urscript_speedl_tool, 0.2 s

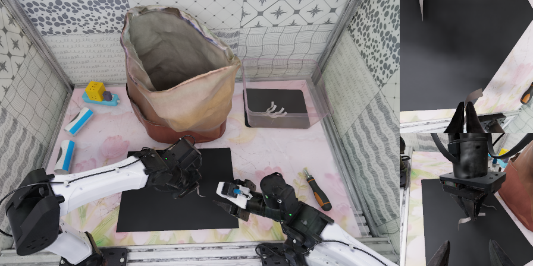R 40 692 238, -83 41 37, 32 -20 93, 43. L -35 752 287, 40 91 13, 78 -41 48, 2. Camera 850, -2 84 54, 100 3 0

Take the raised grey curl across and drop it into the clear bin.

speedl(in_tool([-0.053, -0.041, 0.133, 0.17, -0.15, 0.05]), a=5) # right
rq_move(127) # right
speedl(in_tool([0.001, -0.001, 0.002, 0.02, -0.02, 0.00]), a=5) # left
rq_move(251) # left
